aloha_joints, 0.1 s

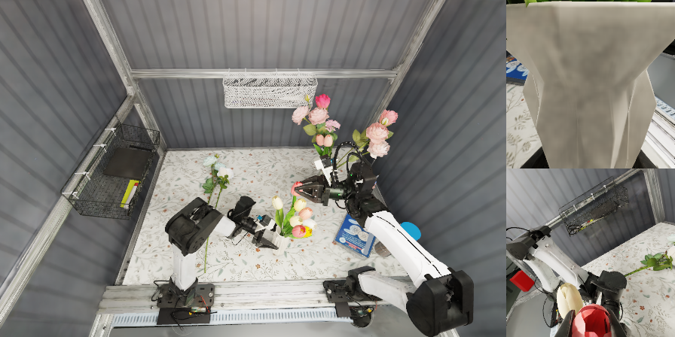R joints 11 64 48 8 -69 21, 251 -91 329, 16 99 -6, 86 -16 -48, 24. L joints -39 111 39 40 76 30, 168 -38 93, -45 -88 -12, -89 45 3, 61. Camera -122 65 891, 63 -2 -78, -3 -100 0
[-0.673, 1.940, 0.688, 0.697, 1.328, 0.515, 0.66, 0.189, 1.121, 0.833, 0.140, -1.203, 0.361, 0.26]

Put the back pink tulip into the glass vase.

[-0.670, 1.952, 0.679, 0.727, 1.340, 0.533, 0.48, 0.134, 1.127, 1.058, -0.151, -1.122, 0.431, 0.00]
